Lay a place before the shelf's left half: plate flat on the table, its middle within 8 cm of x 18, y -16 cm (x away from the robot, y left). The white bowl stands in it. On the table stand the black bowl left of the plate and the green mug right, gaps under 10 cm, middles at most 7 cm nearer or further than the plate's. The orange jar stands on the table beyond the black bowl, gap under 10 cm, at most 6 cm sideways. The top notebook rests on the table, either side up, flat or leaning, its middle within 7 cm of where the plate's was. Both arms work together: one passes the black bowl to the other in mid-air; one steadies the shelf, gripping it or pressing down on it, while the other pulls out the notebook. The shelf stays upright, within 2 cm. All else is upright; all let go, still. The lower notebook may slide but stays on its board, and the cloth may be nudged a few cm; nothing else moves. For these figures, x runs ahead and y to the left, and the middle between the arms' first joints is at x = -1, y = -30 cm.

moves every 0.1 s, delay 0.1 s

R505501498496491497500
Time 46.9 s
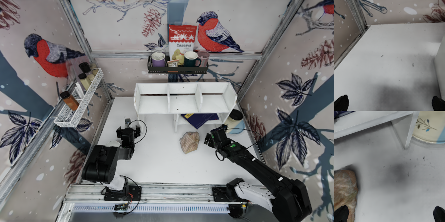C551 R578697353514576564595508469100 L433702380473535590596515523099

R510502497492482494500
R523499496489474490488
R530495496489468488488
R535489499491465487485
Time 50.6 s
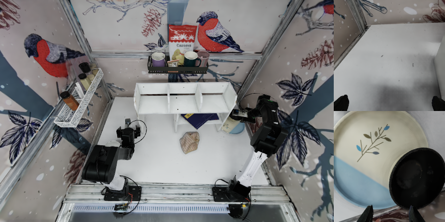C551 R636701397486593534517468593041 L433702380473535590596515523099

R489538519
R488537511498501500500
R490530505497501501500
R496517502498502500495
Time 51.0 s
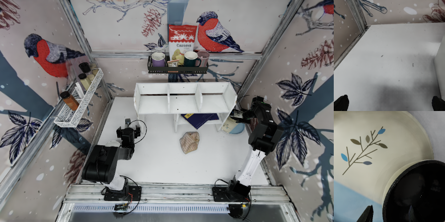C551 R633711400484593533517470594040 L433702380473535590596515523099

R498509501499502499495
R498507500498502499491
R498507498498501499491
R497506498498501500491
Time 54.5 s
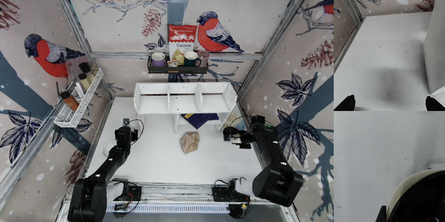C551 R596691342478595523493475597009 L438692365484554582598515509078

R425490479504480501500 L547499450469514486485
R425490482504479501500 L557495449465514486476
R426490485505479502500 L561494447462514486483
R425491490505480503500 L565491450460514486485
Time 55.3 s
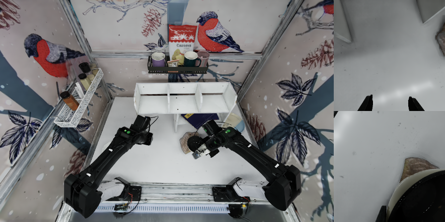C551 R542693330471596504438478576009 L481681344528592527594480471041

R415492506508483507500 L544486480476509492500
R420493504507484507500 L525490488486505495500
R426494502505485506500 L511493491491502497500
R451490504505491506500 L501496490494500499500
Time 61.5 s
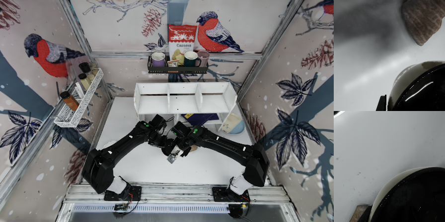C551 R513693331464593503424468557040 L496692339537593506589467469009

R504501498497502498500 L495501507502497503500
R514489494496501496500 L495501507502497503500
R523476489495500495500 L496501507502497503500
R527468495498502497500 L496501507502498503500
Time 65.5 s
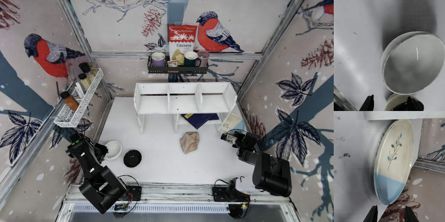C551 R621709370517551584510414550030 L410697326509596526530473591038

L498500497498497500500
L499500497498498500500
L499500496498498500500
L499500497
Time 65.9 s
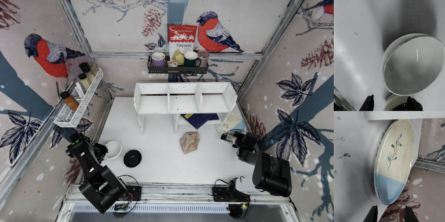C551 R621709370517551584510414550030 L410697326508596525529473592038

L499500498
hold
hold
hold
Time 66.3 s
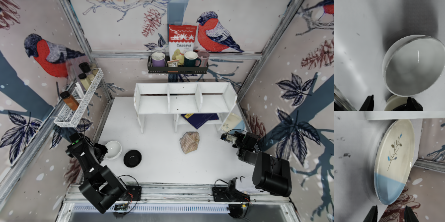C551 R621709370517551584510414550030 L410697325507597525528474592038

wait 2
R502505511502500499500 L497512506501499501500
R504509521506501498500 L493523513503499503500
R504517526504501498500 L495537516503499503500
R504514530504501498500 L498546516503500502500
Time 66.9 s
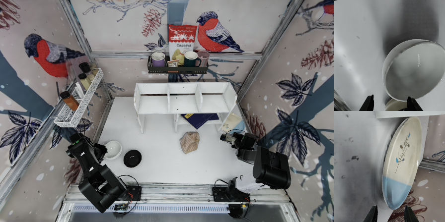C551 R622718371517555582513417554030 L408701327506597525527474593038

R503499531505500497500 L504540510501501500500
R501500524502499499500 L506532504499501499500
R499501513500499499494 L505519503
R498502507500499500494 L504512502
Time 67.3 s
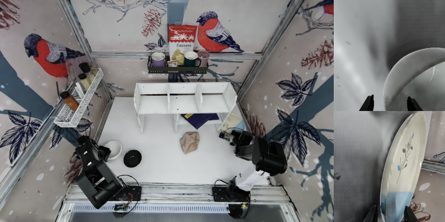C551 R624719378518551584511414550027 L410711328508597524526475593038

R497501504500499499491 L503508501
R497501504501499499494 L504507499
R496502503500499499491 L505507498
R496503502500499500494 L505506498
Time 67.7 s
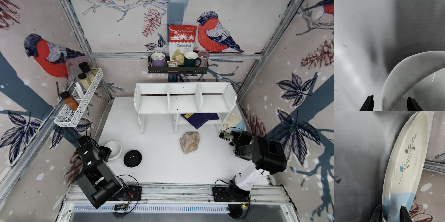C551 R624720378518552584511415551016 L410712328508597524527475593038

R496502502500499500491 L502503499499501500494
R496501502500499499493 L501501500500501500494
R496499503501499499495 L500501500500500500488
R496499503501499499495 L500501500500500500488
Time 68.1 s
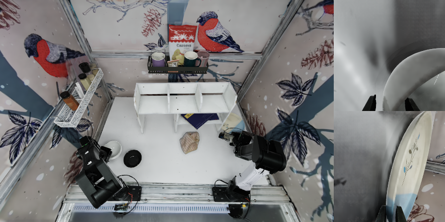C551 R623721378518552583511415551009 L411713328508597524527475593029

R497499502501499500495 L501500499500500500488
R497499502501499500504 L501500499500500500488
R497499502 L501500500500500499489
R497499502 L500499500500500499492
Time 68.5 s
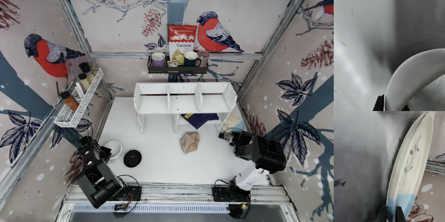C551 R623721378518552583511415551009 L410714328507597523527476593010

R497499502 L500499501500501499494
R497499501 L500499501500501499495
R497499501 L500499502501501500495
R498499501 L500499502501500500504
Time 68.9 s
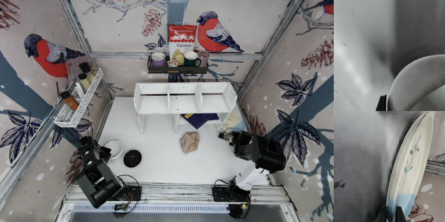C551 R623721378518552583511415551009 L410714328507597523527476593009

R498499501 L500499502
R498499501
R498499501
R498499501
R498499501
R498499501
R498499501
R498499501
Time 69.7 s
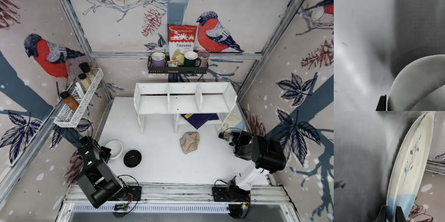C551 R623721378518552584511414551009 L411714328507597523527476593009

hold
hold
hold
hold
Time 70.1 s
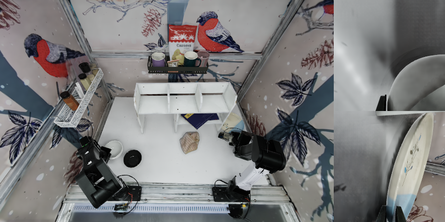C551 R622721378517552584511414551009 L411714328507597523527476593009

R501496489498499500500
R501492477496498501500
R504486467496498501500
R509481464497499501500
R511477461497502501500
R513474458498506500500
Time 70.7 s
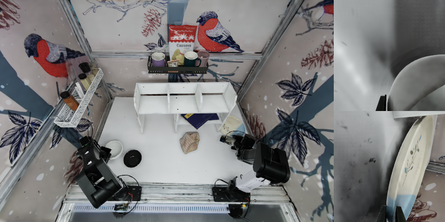C551 R622718367513558581514418556009 L411714328508597523527476593009

R512471452497512500500
R512470448497518500500
R510467449498520498500
R512467449498522496500
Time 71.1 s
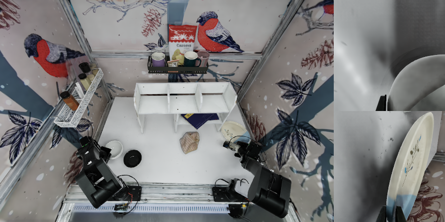C551 R621710348520562576525422558009 L411714328508597523527475593009

R510469448497522494500
R508470447496523492500
R503469448495522492500
R498465450495520492500
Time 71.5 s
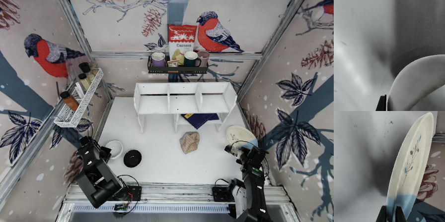C551 R619705335532564570530423556009 L411714328508597523527475593009

R494455455497516492500
R493443458500514490500
R493440466504510491500
R495443472507507493500
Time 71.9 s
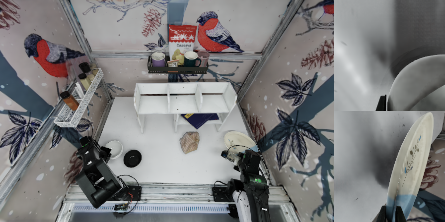C551 R607695324531568566526427563009 L411714328508597523527475593010

R500452477508505495500
R501457481509504496500
R501460487510502497500
R501462492511500498500
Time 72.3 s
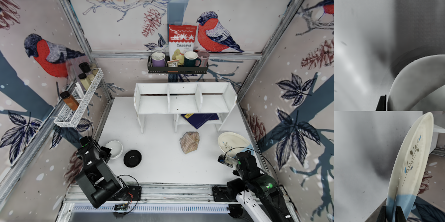C551 R596688318517571568514430570009 L411714328508597523527475593010

R504466497511502499500
R505468499512502499500
R498469502512497500500
R491470505513493501500
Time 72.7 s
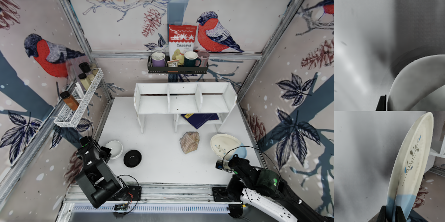C551 R589686314505574567503433574009 L411714328508597523527475593010

R478471505514487504500
R466471506515482505500
R446470504518475508500
R432469503520471512500
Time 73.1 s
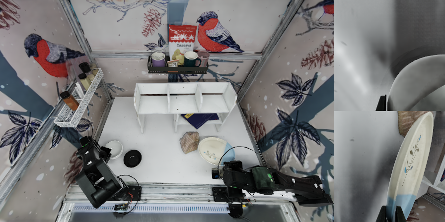C551 R575685309483576563482435573009 L411714328508597523527475593010

R424469503522471514500 L504486495498500498500
R422471504524472514500 L509473490495500496500
R428476508524476512500 L509462496497500497500
R431477509522477512500 L510460500498499499500
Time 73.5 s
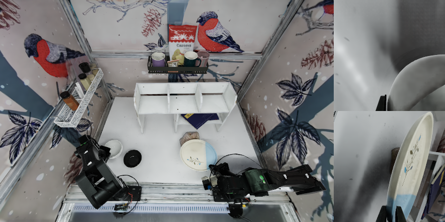C551 R554686306457568559464427558009 L411707328508597523527476593010

R434478513521478513500 L522470509
R436476517520478514500 L532479515498498499500
R436477519520475516500 L545484519497498499500
R435476519520473517500 L550483520497497500500
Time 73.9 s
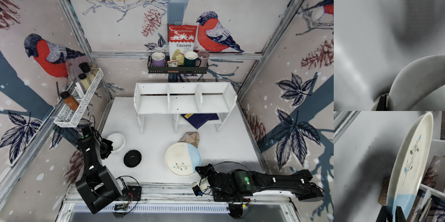C551 R538693307443565550450424542009 L421698335510597523532474591010

R438477521519471520500 L554482516498497501500
R440476523518469522500 L555482513499497502500
R444477528517470525500 L556488501499498503500
R446477531516471526500 L556493493499498503500
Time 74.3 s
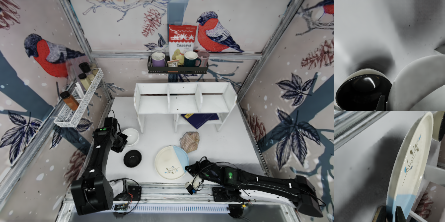C551 R527705312432565533442424529009 L444692340514597522541475588010

R453482533516475526500 L554499482500499503500
R458486536516480525500 L551503476501500504500
R467488533517488523500 L547509470501499503500
R474491530518496520500 L544515466501498504500
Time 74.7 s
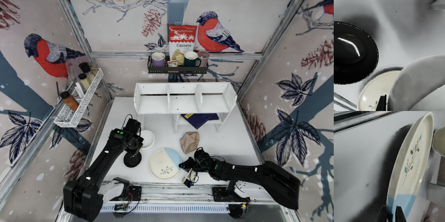C551 R519717319422560519444420522009 L466691332517596520551474582010

R487499519513499512500 L536517467501501504500
R496507512507501505500 L531515471502506504500
R499502510505502503514 L515511486503502504500
R501499509503502502510 L502507499504498504500
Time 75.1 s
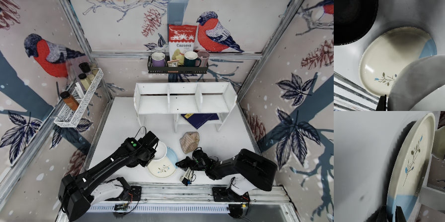C551 R516720321417552519450415515012 L480694318519597515562477575010

R503499509502503500506 L494506508504494504500
R506503508501504498500 L492506509504495504500
R506503508501504498500 L492506508504496504500
R506503508501504498500 L492506507504497504500
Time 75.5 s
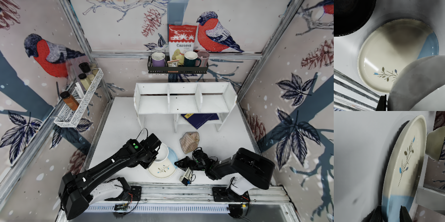C551 R515719321416550519452414514019 L480694318518597516560476576010

R506503507501504498500 L493505506503498504500
R505503506501503498500 L495503504502498502500
R504503504501502498500 L498501503
R503503503501502498500 L499501502
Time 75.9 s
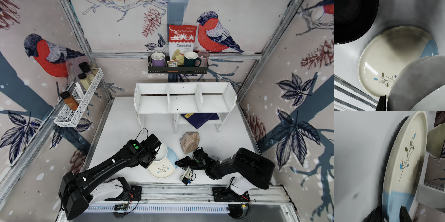C551 R516719322416550521452414515019 L479695320515597519559476577010

R502503502
R502502501
R501502500
R501502499
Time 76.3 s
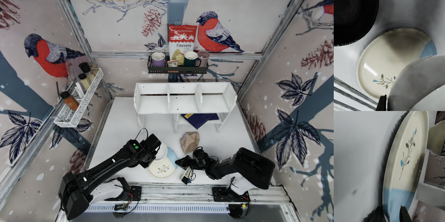C551 R516719323417551523451414514019 L479695320515597520559475577010

R501502499
R501502499
R501502499
R501502498
R501502498
R501502499
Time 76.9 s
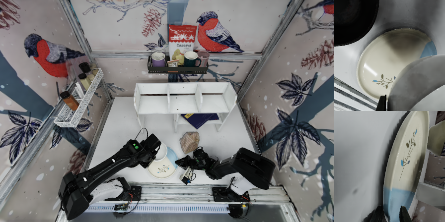C551 R517719323417551523451414514019 L479695320515597520559475577010

R501502499
R514502492497499497500 L510509500501509499500
R527503484495497495500 L520518502503518497500
R535495481494498494500 L526531501504522496500
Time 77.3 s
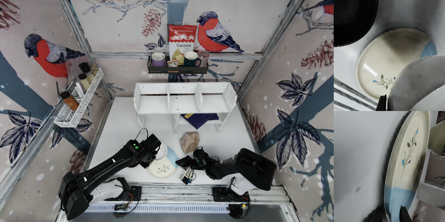C551 R520719322419553523449415515018 L479698320515597520561475575010

R532487481493497494500 L530537501504524496500
R520467489493500500500 L520533498501517497500
R512456496492502504500 L510527497499509499500
R503438514490510514500 L506513498500505499529
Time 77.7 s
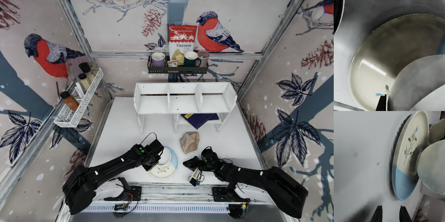C551 R530711320421556524448417519018 L483710319517597516572477565010

R497424530487517522500 L506505499501503498529
R498419538485522526500 L505501499500503499518
R498415541484523529500 L502503496499503500500
R501412541485523530505 L490489486496503504500
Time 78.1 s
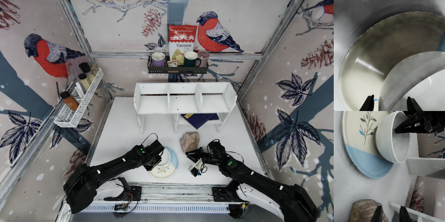C551 R531691331419544538470412538018 L484711320520596518572474564038

R503410542485523531505 L479474477493503508500
R505408542486523531505 L470457484496503510500
R508408543487524531500 L466447494501503511500
R511410545487524532500 L453446508505502517508
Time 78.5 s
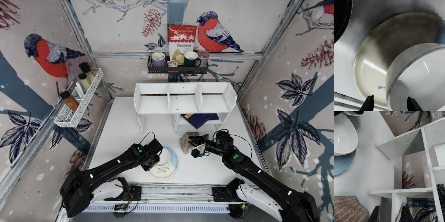C551 R533667344421529553505415553024 L481700318518597518573475563038

R513413546487525532500 L439447517507500523509
R515415547487525533500 L432445523508498527511
R516414548488524534500 L430443524509498528506
R518416551488525535506 L431442523508498528509
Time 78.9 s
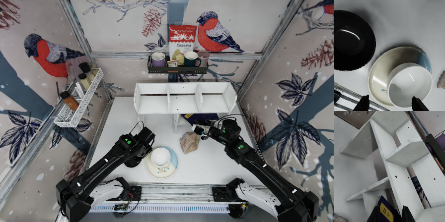C551 R537644358430518569540429559024 L465681328501595531573478565051

R519418554489525535506 L432442523508497528506
R520424559490525535500 L433440524508497528509
R522429563491526536500 L434440524508497528507
R524438569493527535500 L435439524507496528510
